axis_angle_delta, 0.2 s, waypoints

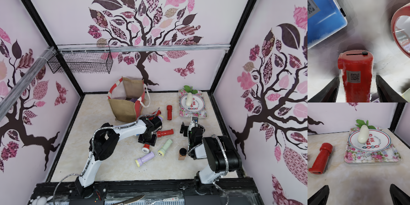R 360 -307 89, 94 -9 -34, -10 -99 -3, 93. L 267 -18 17, 0 0 -100, -29 -96 0, 60. Camera -128 -59 913, 64 0 -77, -2 -100 -1

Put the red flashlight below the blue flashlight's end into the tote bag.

right position: 0.0 0.0 0.0
left position: 0.0 0.0 0.0; gripper: 2.0
